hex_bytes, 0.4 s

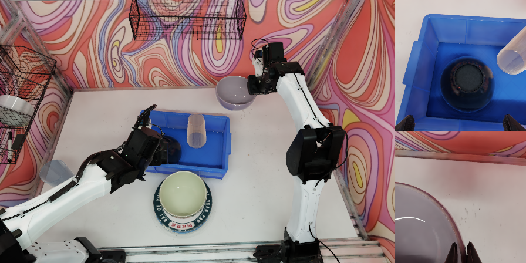R 212 654 638, -13 82 56, 99 6 14, 8. L -157 675 396, 2 69 72, 100 0 -3, 86. Camera 848, 0 83 56, 100 0 0

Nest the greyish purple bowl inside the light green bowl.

66A71468C8247F77CAFFF72460D78893887470009C
